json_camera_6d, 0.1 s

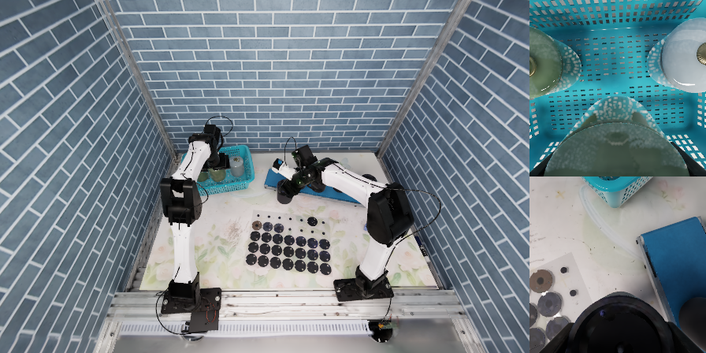R 86 43 912, -46 31 83, 53 -66 54, 69. L -222 -36 991, -4 35 93, 99 -11 9, 78. Camera 883, -1 -63 -78
{"right": {"position": [0.086, 0.043, 0.912], "rotation": [-0.709, -0.690, -0.142, 0.530, -0.655, 0.539], "gripper": 0.069}, "left": {"position": [-0.222, -0.036, 0.991], "rotation": [-0.137, -0.929, 0.344, 0.990, -0.114, 0.087], "gripper": 0.078}}

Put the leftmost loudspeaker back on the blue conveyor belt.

{"right": {"position": [0.072, 0.000, 0.924], "rotation": [-0.714, -0.669, -0.207, 0.476, -0.680, 0.557], "gripper": 0.057}, "left": {"position": [-0.222, -0.030, 0.999], "rotation": [-0.137, -0.932, 0.336, 0.990, -0.115, 0.086], "gripper": 0.066}}
